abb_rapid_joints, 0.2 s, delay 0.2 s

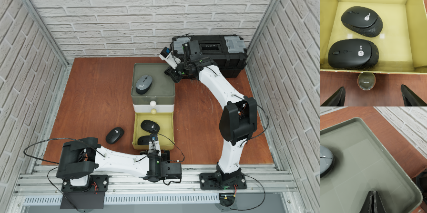R joints 20 108 98 -37 -26 -29, 455 -70 222, 43 62 -65, 84 -55 3, 0. L joints -88 105 64 -48 -41 -90, 118 -8 59, 66 0 -75, 2 -100 2, 79. Camera -141 -39 908, 51 1 -86, -1 -100 -2
T_ROB_R: MoveAbsJ [19.7,107.8,98.5,-37.5,-26.3,-28.5], vmax, fine, tool0;
T_ROB_R: g_MoveTo 0.0;
T_ROB_L: MoveAbsJ [-88.4,104.9,63.7,-47.5,-41.4,-89.8], vmax, fine, tool0;
T_ROB_L: g_MoveTo 79.3;

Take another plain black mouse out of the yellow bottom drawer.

T_ROB_R: MoveAbsJ [20.2,108.6,98.0,-38.7,-27.6,-28.7], vmax, fine, tool0;
T_ROB_L: MoveAbsJ [-78.1,108.9,88.8,-75.1,-35.8,-103.7], vmax, fine, tool0;
T_ROB_L: g_MoveTo 80.7;
